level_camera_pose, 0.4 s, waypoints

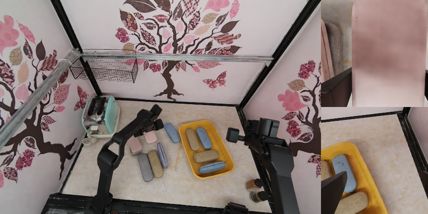R 395 605 335, 16 71 69, 97 1 -23, 86. L -84 799 466, -10 96 25, 94 0 35, 65. Camera 885, 0 77 64, 100 0 0
R599651334516571569597501477086 L479700366490596525594500535065

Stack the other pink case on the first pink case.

L469697363490596526594500535050
